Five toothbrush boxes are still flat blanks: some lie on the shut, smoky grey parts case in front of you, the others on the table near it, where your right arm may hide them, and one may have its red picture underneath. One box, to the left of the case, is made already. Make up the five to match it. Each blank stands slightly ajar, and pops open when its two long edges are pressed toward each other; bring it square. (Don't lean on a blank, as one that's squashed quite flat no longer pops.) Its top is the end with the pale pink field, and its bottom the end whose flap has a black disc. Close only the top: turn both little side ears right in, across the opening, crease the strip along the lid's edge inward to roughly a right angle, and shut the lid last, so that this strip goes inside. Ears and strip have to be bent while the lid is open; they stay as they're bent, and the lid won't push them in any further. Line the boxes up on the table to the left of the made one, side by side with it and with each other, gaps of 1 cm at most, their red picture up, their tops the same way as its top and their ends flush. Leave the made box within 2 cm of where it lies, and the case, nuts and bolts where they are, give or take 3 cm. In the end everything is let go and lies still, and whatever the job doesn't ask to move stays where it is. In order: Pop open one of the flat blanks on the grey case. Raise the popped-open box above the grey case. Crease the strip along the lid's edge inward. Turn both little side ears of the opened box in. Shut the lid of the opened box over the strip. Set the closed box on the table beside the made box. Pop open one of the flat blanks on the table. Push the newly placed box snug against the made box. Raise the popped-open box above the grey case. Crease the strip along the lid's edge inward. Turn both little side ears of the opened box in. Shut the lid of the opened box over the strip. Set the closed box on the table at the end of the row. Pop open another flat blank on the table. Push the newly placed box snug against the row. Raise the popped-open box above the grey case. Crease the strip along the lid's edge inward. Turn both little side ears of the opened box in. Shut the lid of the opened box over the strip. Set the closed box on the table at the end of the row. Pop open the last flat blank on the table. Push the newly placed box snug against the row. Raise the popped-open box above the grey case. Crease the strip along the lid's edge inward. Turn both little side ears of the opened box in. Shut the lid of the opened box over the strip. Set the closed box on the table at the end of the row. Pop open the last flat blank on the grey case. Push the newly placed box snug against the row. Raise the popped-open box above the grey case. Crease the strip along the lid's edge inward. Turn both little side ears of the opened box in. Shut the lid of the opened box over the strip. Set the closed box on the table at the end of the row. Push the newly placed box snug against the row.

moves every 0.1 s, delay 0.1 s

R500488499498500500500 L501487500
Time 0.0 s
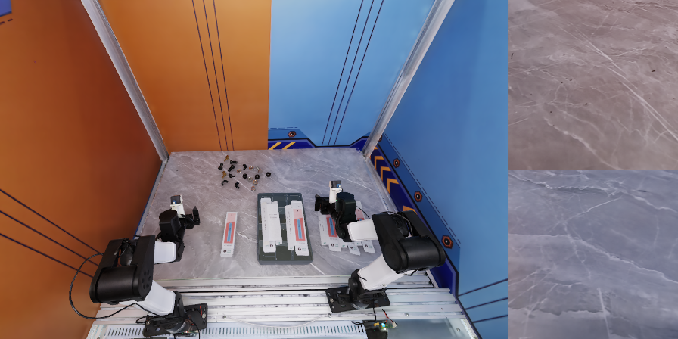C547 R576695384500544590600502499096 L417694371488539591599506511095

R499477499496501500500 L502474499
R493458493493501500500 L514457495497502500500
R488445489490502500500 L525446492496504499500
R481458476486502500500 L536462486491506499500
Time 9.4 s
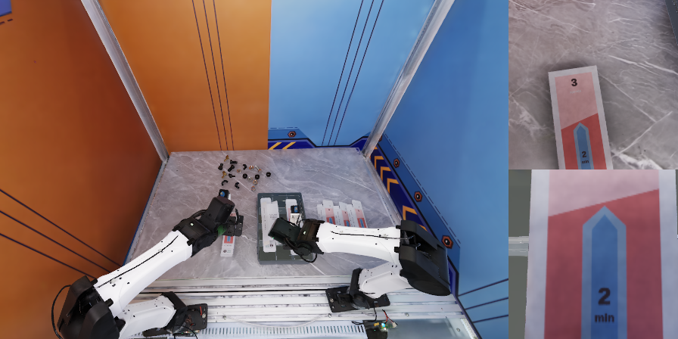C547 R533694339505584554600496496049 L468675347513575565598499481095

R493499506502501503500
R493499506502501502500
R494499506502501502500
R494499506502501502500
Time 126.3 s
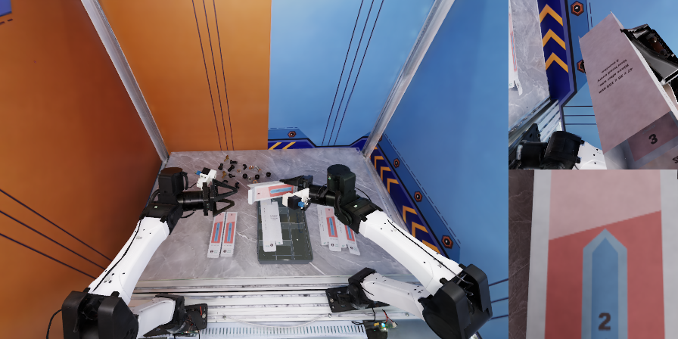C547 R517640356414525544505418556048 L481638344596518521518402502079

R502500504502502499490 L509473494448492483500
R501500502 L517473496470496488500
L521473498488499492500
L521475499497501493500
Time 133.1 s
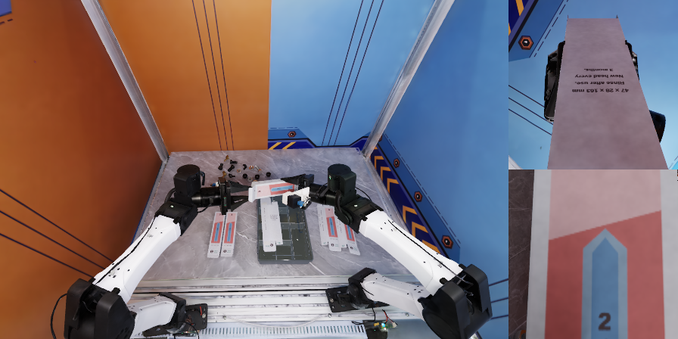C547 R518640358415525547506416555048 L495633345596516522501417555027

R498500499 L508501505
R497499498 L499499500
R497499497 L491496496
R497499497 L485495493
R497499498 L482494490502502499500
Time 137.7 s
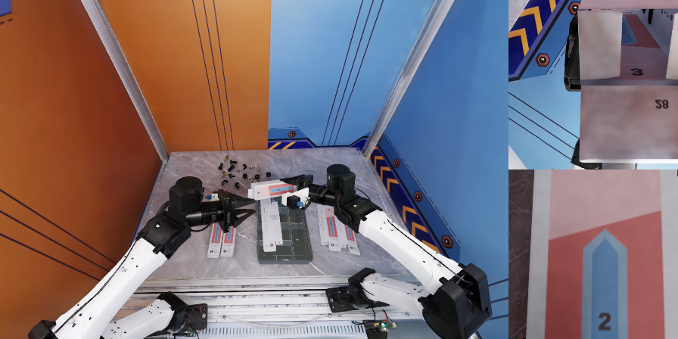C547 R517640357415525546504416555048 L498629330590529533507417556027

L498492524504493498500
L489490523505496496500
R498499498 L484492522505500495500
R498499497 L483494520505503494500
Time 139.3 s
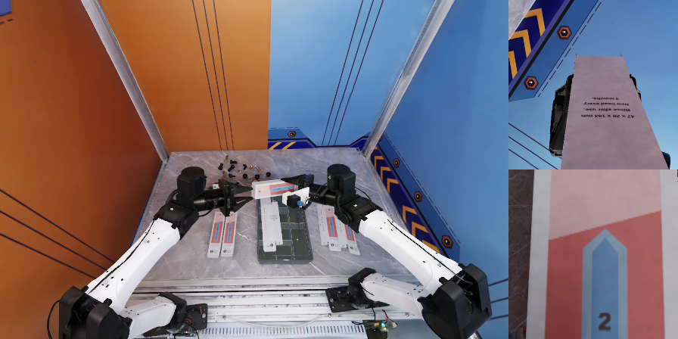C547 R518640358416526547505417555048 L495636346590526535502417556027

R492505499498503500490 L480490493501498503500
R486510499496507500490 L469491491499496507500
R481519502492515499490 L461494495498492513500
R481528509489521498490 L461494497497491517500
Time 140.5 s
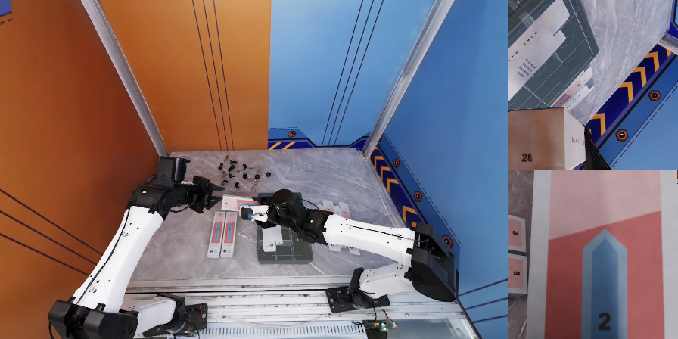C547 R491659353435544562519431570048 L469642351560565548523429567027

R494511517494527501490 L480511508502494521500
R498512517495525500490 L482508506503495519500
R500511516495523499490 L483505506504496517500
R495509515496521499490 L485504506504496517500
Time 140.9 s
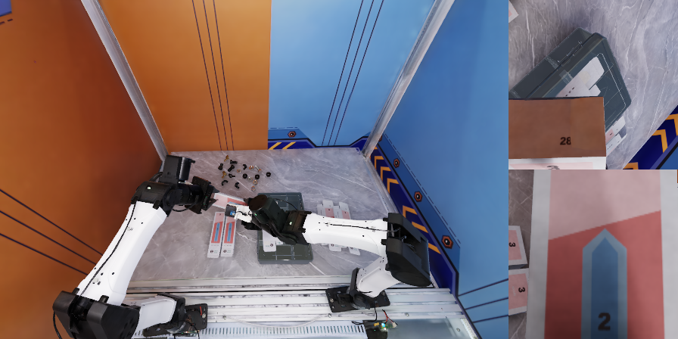C547 R484662354447549569532436570048 L463647353543575551533435568027

R496510510496518499490 L487503506504497515500
R501511510497517498490 L489503505503497513500
R504509511498516498490 L490502504503498511500
R504508511498514498490 L491502503502498510500
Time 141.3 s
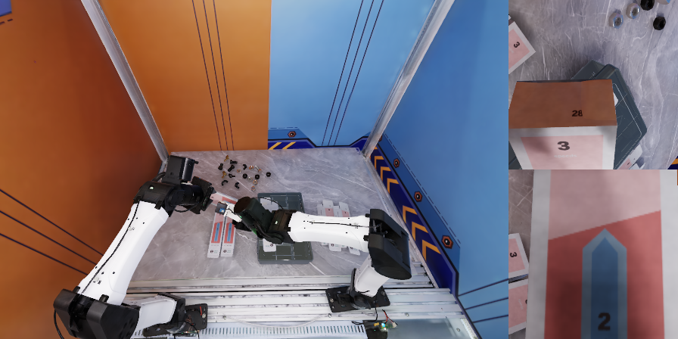C547 R478664355454552572539439569048 L460649355533578554539437567027

R504507511499513498490 L492502502502499509500
R504507510499513498490 L492503502502499509500
R503507510499512498490 L493504501502499508500
R504507509500511498490 L494504501501499507500
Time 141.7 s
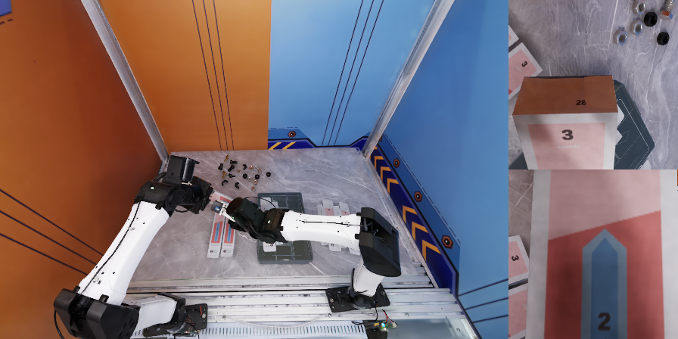C547 R476665355458554573543442569048 L458650355527579556542438567027

R507505510501510498490 L496502501501499506500
R510504510502509498490 L498499501502499504500
R510503510502508498490 L499499501501500504500
R509502510502508498490 L499499501501500503500
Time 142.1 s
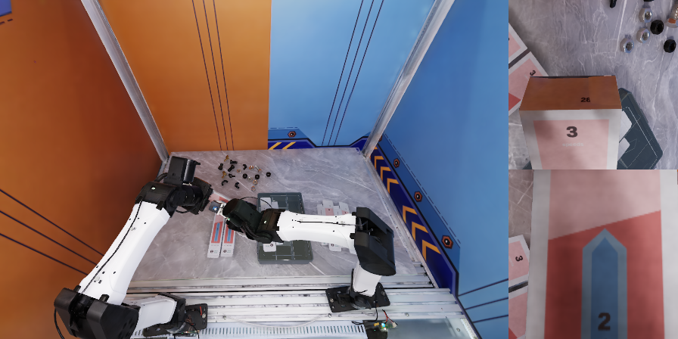C547 R475666355460556573545443568048 L457651355524579556544440567027

R509502510502507498490 L499499501501500503500
R508502509502506498490
R507501507502505498490
R504501504501503499490
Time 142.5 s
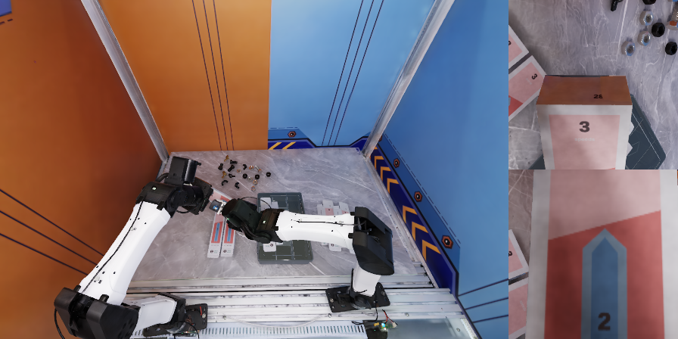C547 R477667356464555575547441566048 L456651355523580556545440566027

R502500502
hold
hold
L500498500
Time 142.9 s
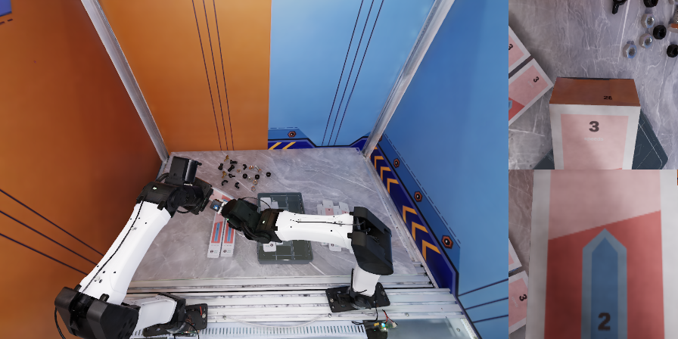C547 R477667357466555577548440564048 L456651356522580556546441566027

L500498500
L500498500
hold
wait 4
L501500499500500500540
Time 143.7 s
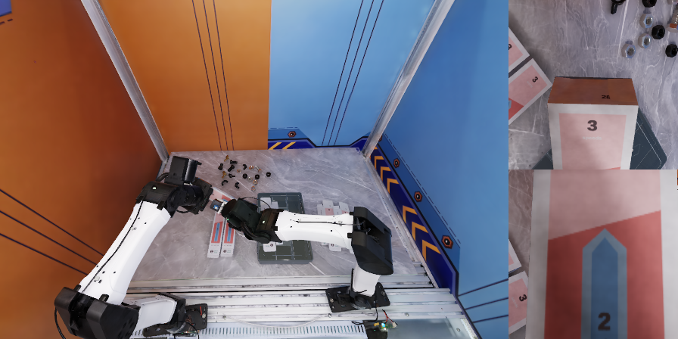C547 R477667357466555577548440564048 L456651356522580556546440566027

L501500500500500500540
L500500500500500500524
hold
hold
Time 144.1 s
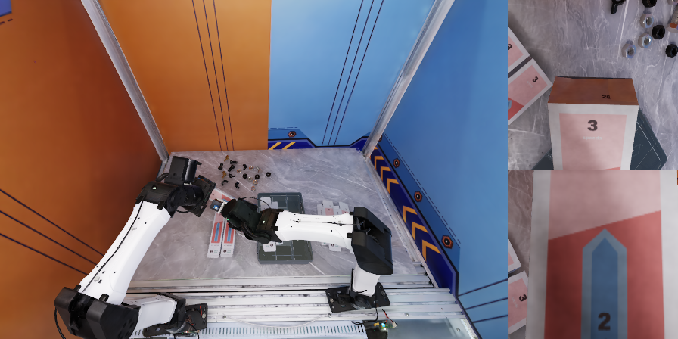C547 R477667357466555577548440564048 L456651356522580556546440566067

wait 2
L501505503
L502510507501500500500
L503514511502501501500
L504519513
L504522514
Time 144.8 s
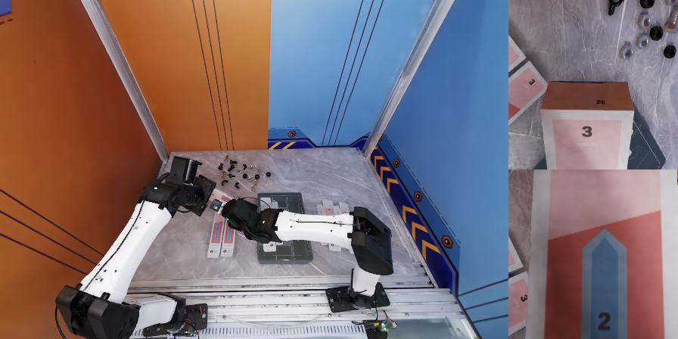C547 R477667357466555576548440564048 L457652357522579557546440566067

L504521515
L503515512
L503513511
L502513510
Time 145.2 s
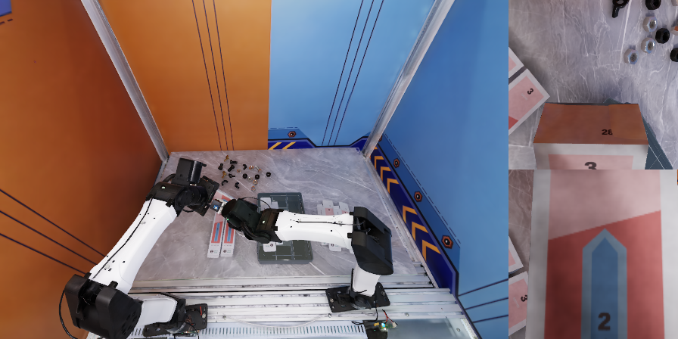C547 R477667357466555576548440564048 L458657360522579557546440565067

L502515509502500501500
L501514507
L501513507
L501511508
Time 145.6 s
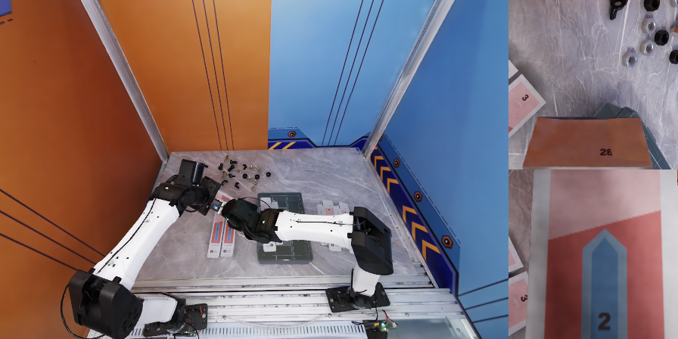C547 R477667357466555576548440564048 L459659362523579557547440565067

L501513508
L501515507
L501513505
L500511504
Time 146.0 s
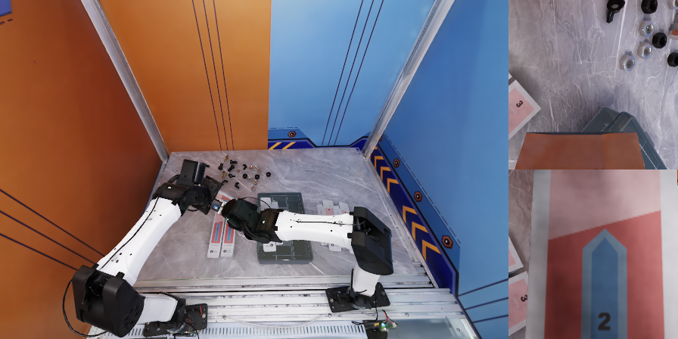C547 R477667357466555576548440564048 L459661364523578558547439564067

L500508503
L499508502
L499509501
L499509501
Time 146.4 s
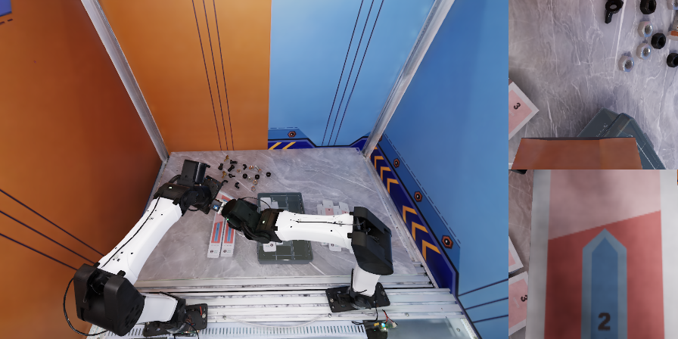C547 R477667357466555576548441564048 L459661364523578558547439564067

L499507501
L499503501
hold
hold
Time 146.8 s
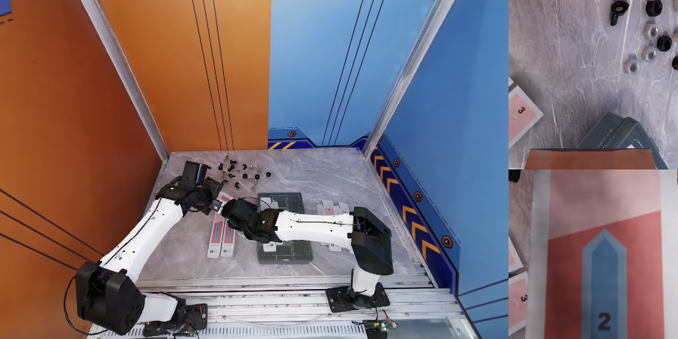C547 R477667357466555576548441564048 L459663365522578558547439564067

hold
hold
L500500499500500501469
L500500499500500500469
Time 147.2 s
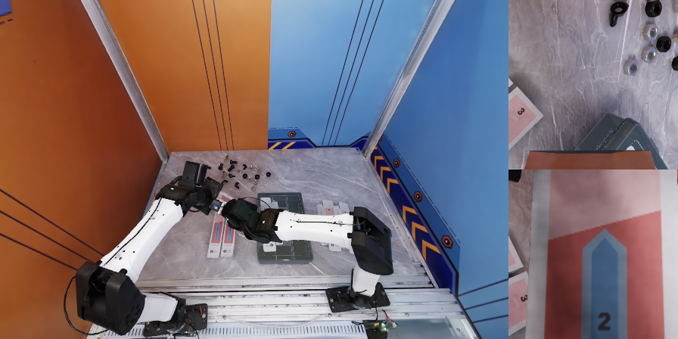C547 R477667357466555576548441564048 L459663365522578558547439564061

L500500499500500500482
L500500500500501500489
L501500500500501500489
L501500499500501500489
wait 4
R500500500500500500522
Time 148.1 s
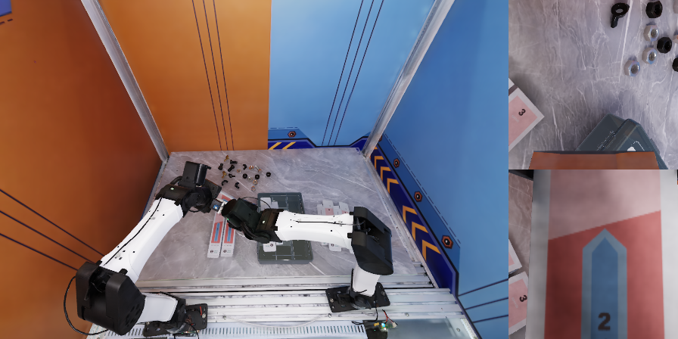C547 R477667357466555576548440564048 L459663365521578558547439564048

R500500500500500500522
R500500500500500500517
L500498500
L500498501
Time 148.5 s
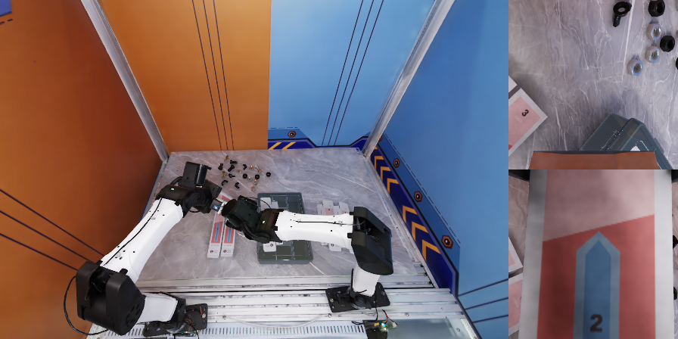C547 R477667357466555576548440564069 L459664364521579558549440564048

L500498501
L500498501
L500498501
R502492491 L500498501
R505485482 L500498501
R513477473499502500500 L500498501
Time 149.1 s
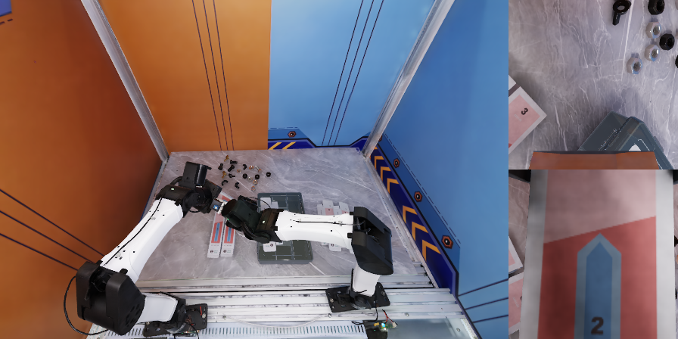C547 R477667356466555576548440565069 L459664364522579558548440564048

R520470467498503502500 L500498501
R523471470498505502500 L500498501
R533480476496509502500 L498501502498502501490
R541490480494512502500 L496504503497506503490
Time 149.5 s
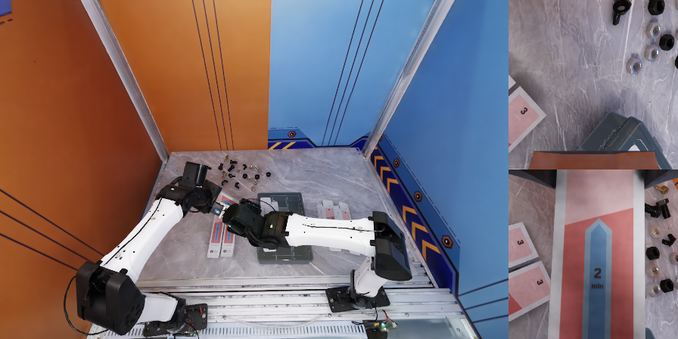C547 R481658347464555575549443566069 L459664364522579558548440564048

R547497482492514501500 L495507504495509505490
R552504486491515501500 L492512504493512507490
R556513489489516501500 L490516504492514508490
R558521492488517500500 L490517503491516509490
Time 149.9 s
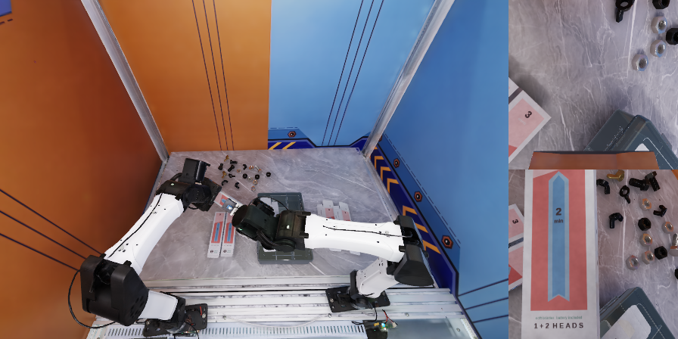C547 R491652342468558574559451564069 L458665366523581554554443562048

R558522494487517500500 L491517502491517509490
R557522495487517501500 L491517501491518509490
R555522495487517502500 L491517500491518509490
R554523494486516502500 L490518500490518509490
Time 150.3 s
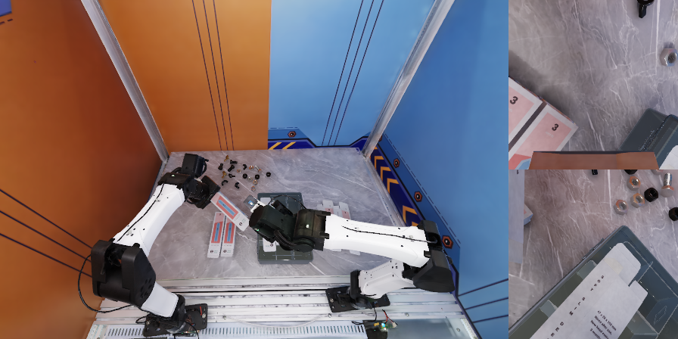C547 R507654340476565572570460559069 L455669369524586545566452558048

R553523494486516502500 L490518500490519509490
R553524493486515501500 L489518499490518508490
R553524492486515501500 L489518498489518508490
R552524491485514501500 L489518498489518509490
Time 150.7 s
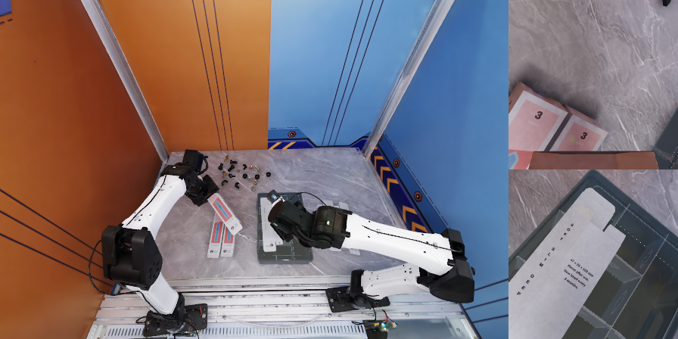C547 R522657340482571568581471551069 L453673371523591535578462549048

R551524491485514501500 L489518498489518509490
R551524491485514501500 L488519497489518509490
R551524490484513501500 L487519496488518509490
R549524489484513501500 L486519497488517509490
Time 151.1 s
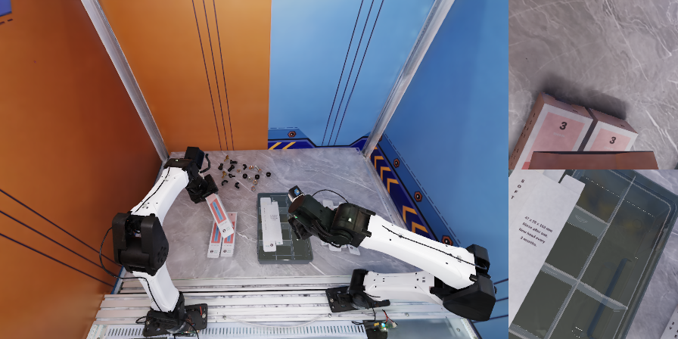C547 R537659339488577562589482541069 L450676373521595524587471539048

R548524488484512501500 L486519497488517509490
R547525487483511501500 L485519496488517510490
R546525486483510501500 L484519495488517510490
R545526485483509501500 L484519495488517510490
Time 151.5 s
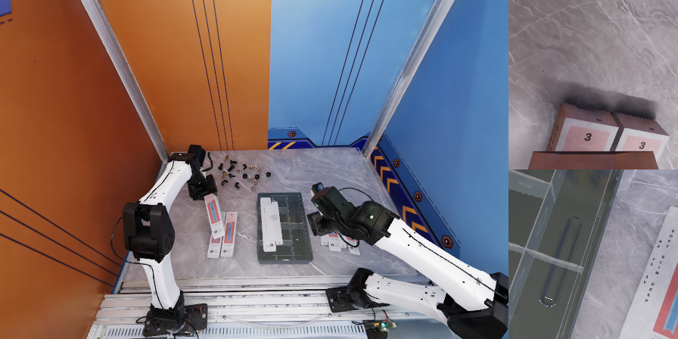C547 R553662339492583556596492525069 L448680375517597514594479526048

R542527484483507502500 L483519494487517510490
R541528484482506502500 L482519494487517510490
R538531484482505503500 L483523494487517510490
R534534484483503504500 L483526494487517510490
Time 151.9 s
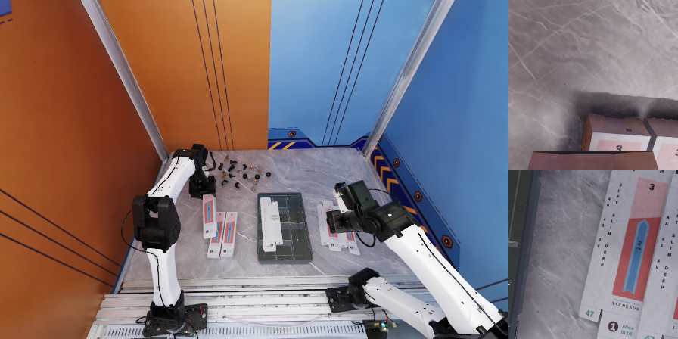C547 R569665338497588547600499508069 L445684378511599506599488512048

R529535483484501504500 L484527494487516510490
R524538484486500505500 L487531495488512508490
R521540485487500505500 L490534495490509506490
R514536487488498505500 L492530494492507505490
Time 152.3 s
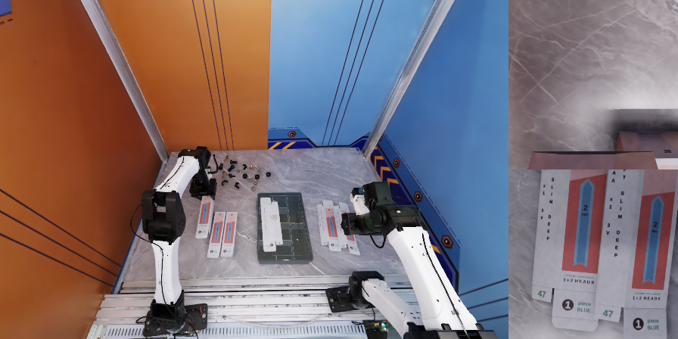C547 R582673335499593537600503496069 L443692379505600498600495500048

R511536490491498505500 L495530495494505504490
R509534493493498505500 L497531494494503503490
R508535493493498505500 L499532494494502502490
R505529494494498504500 L499529493494502502490
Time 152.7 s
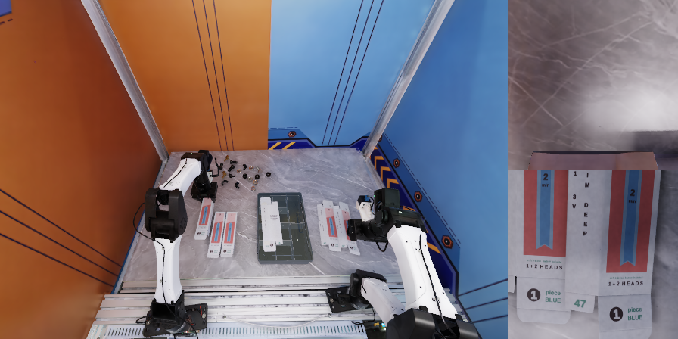C547 R588683332497595530599506492069 L442697380503600497600497497048

R502524495496497503500 L499525493494502502490
R501522495496498503500 L499521492495501502490
R501521494496499504500 L499519491495501502490
R500520493495499504500 L499519490494501502490
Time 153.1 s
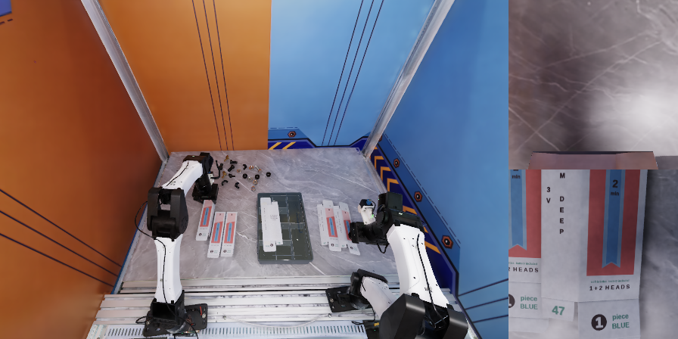C547 R591688332497596529599506491069 L442702381503600497600497497048

R498519493495499504500 L499517490494501502490
R497517493495498504500 L499516490494501502490
R495515492496498504500 L500518489493501502490
R494512492496498504500 L502520488493501502490
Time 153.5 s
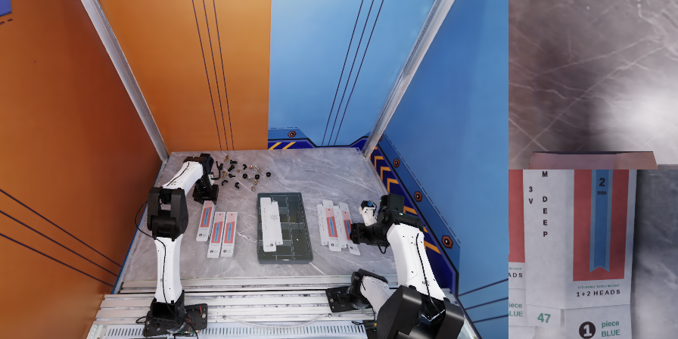C547 R593690332497596528599507490069 L442703382503600498600497497048

R493511492496498504500 L502520488493501502490
R493510492496498504500 L501518488493501502490
R493510492496499504500 L499516488493501502490
R493509492496499503500 L498514488493500502490
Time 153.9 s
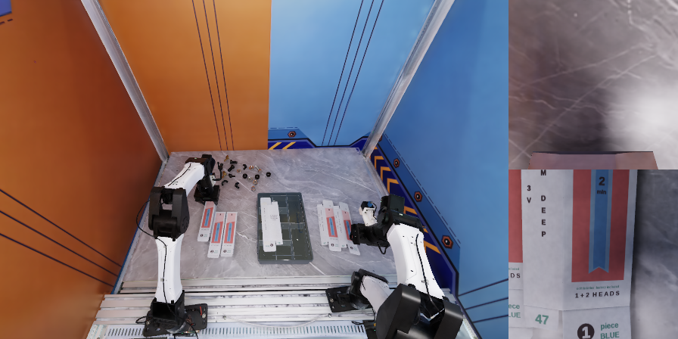C547 R593692332496596528599507491069 L443704382503600498600497496048

R495506494497499502500 L498514488493500502490
R497503496 L498513488493500502490
R498502497 L498512489494500502490
R498501497 L498508490495500502490
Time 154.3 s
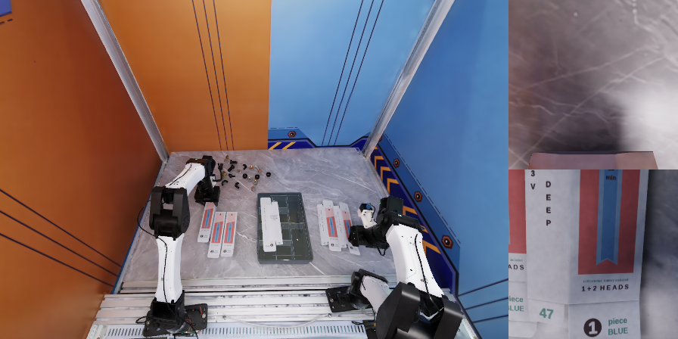C547 R592693331494596526599509491069 L443707381502600495600498496048

R499501498 L499502493497500501490
L499499496
L500499498
hold
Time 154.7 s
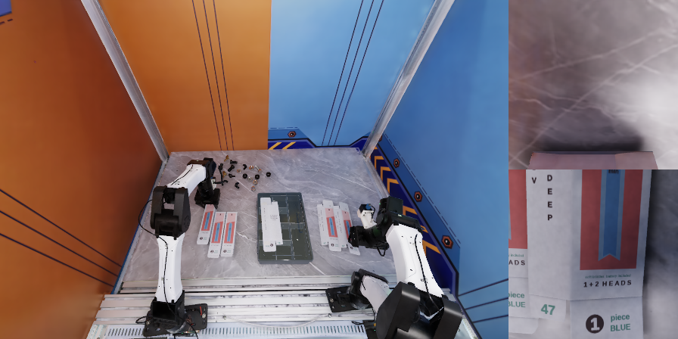C547 R591693330493597525599509491069 L443708379501600492600499496048

hold
hold
hold
R500507497500501500500 L500500500500500500519
R500514495 L500502500500500500519
